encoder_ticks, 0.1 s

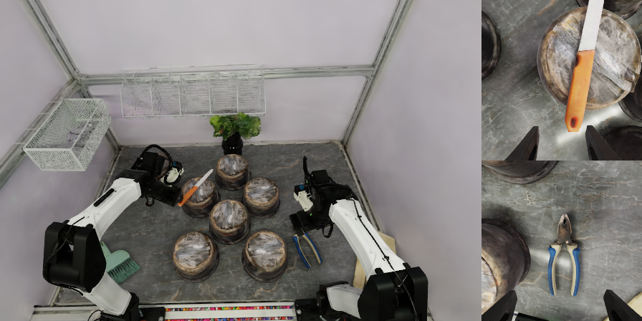R joints 6 71 58 -67 -4 -10, 228 -267 127, 17 9 -98, 28 -96 -4, 87. L joints -13 94 74 -47 7 13, 371 193 123, 33 -24 -91, -47 -88 6, 47. Camera -135 -46 893, 66 -1 -76, -5 -100 -2
2117,2852,2710,1286,2005,1935,87,1897,3117,2888,1518,2132,2198,47

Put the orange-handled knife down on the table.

2121,2841,2729,1268,2011,1939,87,1878,3121,2912,1569,2145,2224,48
